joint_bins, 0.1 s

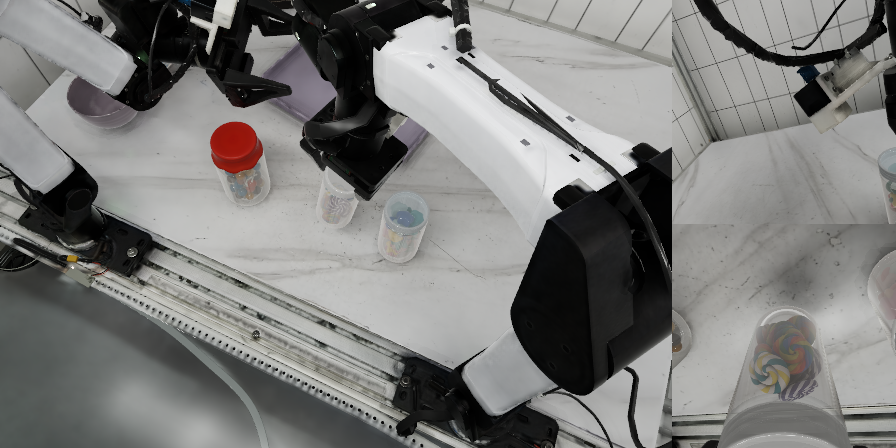R joints 55 91 80 -71 -4 70, 167 -44 164, 2 14 -99, -25 -96 -14, 56. L joints -14 88 23 75 65 7, 264 77 224, 17 -98 8, -94 -19 -28, 82. Camera -134 -173 681, 41 19 -89, 42 -91 0

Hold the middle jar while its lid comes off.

122 126 130 129 123 122 139 128 128 128 128 128 128 221
